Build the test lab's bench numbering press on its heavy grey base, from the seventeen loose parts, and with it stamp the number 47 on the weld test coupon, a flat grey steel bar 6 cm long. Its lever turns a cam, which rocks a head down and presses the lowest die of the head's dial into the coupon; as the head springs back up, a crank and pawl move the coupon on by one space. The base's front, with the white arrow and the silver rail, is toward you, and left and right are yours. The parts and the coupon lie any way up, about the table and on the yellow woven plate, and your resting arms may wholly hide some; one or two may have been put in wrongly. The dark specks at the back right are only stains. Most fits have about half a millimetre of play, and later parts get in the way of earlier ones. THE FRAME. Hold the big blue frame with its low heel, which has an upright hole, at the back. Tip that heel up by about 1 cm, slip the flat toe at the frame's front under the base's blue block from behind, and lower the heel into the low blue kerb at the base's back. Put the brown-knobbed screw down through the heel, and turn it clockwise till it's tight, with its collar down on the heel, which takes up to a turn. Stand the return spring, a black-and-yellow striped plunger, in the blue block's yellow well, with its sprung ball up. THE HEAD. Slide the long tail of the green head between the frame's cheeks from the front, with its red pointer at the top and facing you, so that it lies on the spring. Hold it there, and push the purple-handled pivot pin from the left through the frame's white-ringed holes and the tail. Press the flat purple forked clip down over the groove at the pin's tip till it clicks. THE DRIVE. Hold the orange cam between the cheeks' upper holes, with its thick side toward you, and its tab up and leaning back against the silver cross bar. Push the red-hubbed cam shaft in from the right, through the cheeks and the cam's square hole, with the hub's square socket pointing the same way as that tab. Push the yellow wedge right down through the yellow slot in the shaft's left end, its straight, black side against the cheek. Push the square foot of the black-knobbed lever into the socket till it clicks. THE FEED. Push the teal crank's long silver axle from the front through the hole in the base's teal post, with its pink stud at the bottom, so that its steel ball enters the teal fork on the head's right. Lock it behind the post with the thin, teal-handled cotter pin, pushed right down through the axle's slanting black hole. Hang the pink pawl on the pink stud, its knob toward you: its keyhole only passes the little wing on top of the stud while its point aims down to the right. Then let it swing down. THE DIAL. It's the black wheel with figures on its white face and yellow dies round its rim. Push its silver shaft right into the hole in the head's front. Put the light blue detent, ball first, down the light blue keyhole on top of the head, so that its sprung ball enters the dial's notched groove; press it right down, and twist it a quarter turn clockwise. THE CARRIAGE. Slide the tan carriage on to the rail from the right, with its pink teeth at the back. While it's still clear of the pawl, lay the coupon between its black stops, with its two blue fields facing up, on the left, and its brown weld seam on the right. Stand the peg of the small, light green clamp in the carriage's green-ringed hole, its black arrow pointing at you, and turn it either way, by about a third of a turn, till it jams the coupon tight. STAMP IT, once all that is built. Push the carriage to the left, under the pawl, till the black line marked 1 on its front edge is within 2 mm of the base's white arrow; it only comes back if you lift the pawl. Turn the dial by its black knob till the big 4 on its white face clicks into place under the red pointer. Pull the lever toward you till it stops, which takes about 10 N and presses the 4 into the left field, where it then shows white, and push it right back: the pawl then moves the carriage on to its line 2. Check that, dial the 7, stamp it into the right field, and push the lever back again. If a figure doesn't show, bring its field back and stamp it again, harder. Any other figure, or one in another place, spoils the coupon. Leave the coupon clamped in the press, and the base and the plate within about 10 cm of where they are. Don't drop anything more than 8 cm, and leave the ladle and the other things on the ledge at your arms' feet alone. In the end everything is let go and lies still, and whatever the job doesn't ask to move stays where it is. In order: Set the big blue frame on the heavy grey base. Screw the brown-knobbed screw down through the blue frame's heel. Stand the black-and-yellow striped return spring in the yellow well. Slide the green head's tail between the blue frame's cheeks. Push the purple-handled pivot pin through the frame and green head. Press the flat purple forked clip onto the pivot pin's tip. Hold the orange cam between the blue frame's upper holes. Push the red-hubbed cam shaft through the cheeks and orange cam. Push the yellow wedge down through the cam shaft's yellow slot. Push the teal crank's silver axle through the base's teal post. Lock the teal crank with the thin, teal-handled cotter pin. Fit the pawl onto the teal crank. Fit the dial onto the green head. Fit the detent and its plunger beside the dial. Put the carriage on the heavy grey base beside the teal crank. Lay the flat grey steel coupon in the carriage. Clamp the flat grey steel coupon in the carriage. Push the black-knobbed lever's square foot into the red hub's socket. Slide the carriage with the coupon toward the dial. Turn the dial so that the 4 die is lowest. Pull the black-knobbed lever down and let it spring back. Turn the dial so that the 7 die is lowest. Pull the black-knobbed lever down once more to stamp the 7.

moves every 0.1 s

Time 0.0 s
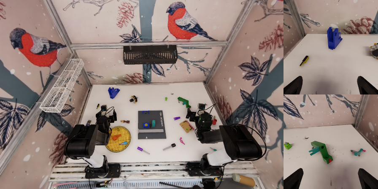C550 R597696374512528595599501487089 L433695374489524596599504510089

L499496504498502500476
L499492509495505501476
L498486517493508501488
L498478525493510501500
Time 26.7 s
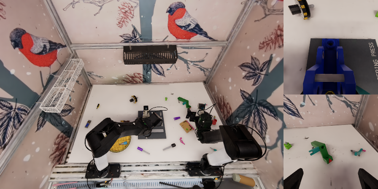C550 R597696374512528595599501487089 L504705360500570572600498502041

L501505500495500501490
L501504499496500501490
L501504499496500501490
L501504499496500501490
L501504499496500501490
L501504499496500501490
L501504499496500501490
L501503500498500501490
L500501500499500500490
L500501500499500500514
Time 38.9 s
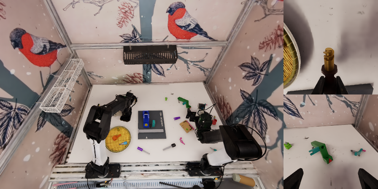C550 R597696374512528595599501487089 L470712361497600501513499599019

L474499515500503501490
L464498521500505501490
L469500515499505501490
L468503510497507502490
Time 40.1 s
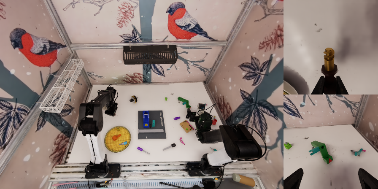C550 R597696374512528595599501487089 L441713373497600502523499597019

L486514504500504501490
L493515503500503501490
L496517501
L497517498
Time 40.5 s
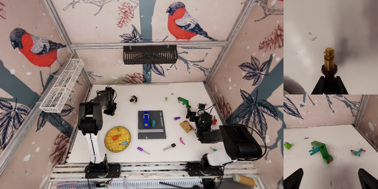C550 R597696374512528595599501487089 L439714375497600504525497597019

L497517496497501501490
L497518494497501501490
L497520493497501501490
L497521492497500501490
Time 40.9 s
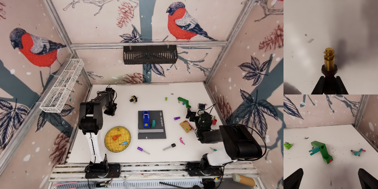C550 R597696374512528595599501487089 L439717376497600505526496597019

L497518493497500501490
L497515494497500501490
L497513494497500501490
L497512493497500501490
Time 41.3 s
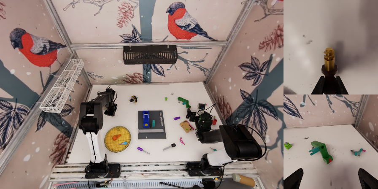C550 R597696374512528595599501487089 L439718376497600505526496597019

L497512492497500501490
L497511492497500501490
L497510493497500501490
L497506496
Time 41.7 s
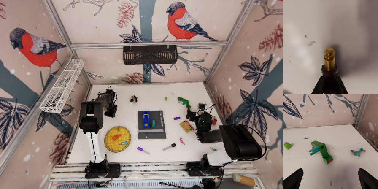C550 R597696374512528595599501487089 L439720374497600503526498597019

L497502498
L497501499
L497501499
L498501499
L500500499
L499500499500500500526
L499500499500500500526
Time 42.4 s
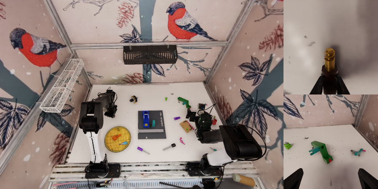C550 R597696374512528595599501487089 L439721374496600502526499597023

L500500499500500500521
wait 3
L501492498
L501484498
L501477498
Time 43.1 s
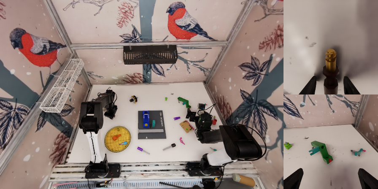C550 R597696374512528595599501487089 L438721373496600501526500597044

L502470500
L504464505505500507500
L506460507508499514500
L508461506510499519500
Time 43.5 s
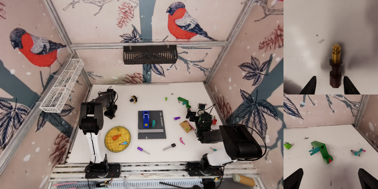C550 R597696374512528595599501487089 L438717372491600500526503596044

L511464505511498522500
L508470504511497523500
L506474502511495524500
L505479500511495524500
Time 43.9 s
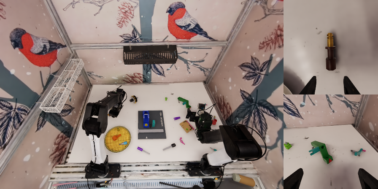C550 R597696374512528595599501487089 L444711373467594508529502596044

L505483499511495524500
L503489499510495524500
L502493499509495523500
L499498499507495519500
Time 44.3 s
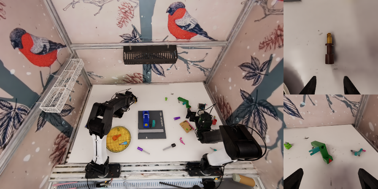C550 R597696374512528595599501487089 L446709372450586514527500596044

L498501499506496517500
L497501500506497515500
L498501500505497514500
L500503499504498514500
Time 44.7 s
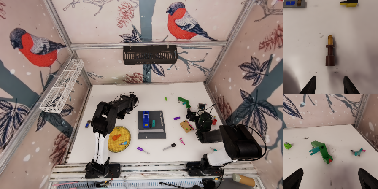C550 R597696374512528595599501487089 L447712372438576516525500597044

L500502499504498512500
L500498500503499508500
L499494501503499505500
L499493501502499504500
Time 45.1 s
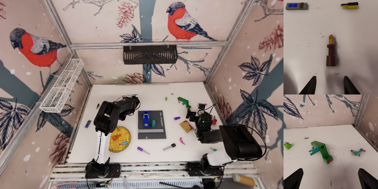C550 R597696374512528595599501487089 L447713372433572517524500597044

L499494501502499503500
L500494500501500503500
L501495501
L501496501
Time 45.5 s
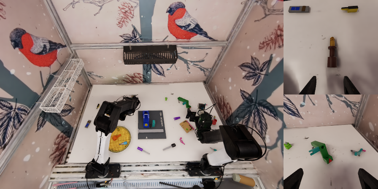C550 R597696374512528595599501487089 L446713371431571517524500597044

L501497502
L501499502
hold
hold
